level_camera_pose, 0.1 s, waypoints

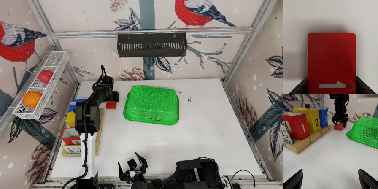R -88 806 238, -49 16 86, 87 0 50, 90. L -233 876 672, -1 91 41, 100 1 0, 68. Camera 894, -2 78 63, 100 3 0
R478702310451516586587500550090 L442719418499591541600501500068

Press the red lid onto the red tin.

R478702310451516586587501550090 L446704413480589541598515514027
